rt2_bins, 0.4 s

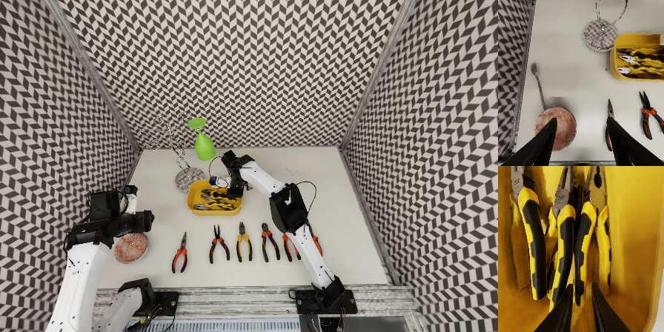R 416 27 38, 7 24 -97, 99 -12 4, 27. L 232 329 183, 57 1 -82, 1 -100 0, 67. Camera -106 -51 869, 64 0 -77, -1 -100 -1

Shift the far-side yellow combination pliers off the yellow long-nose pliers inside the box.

0 127 129 128 128 128 128 180 128 128 128 128 128 128 76
